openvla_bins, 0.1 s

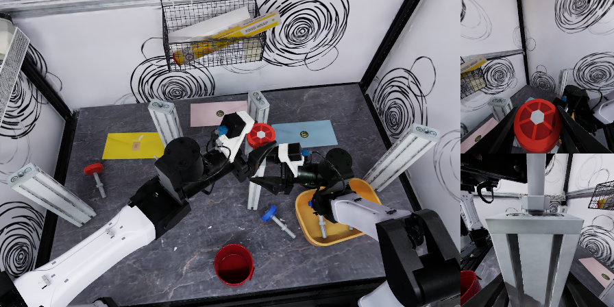R 64 35 704, -99 -11 3, 11 -87 48, 61. L 63 -36 576, 81 -50 29, 58 71 -39, 58. Camera 865, -1 -50 -87

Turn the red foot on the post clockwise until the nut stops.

128 129 128 128 128 128 107 127 128 128 129 135 141 106
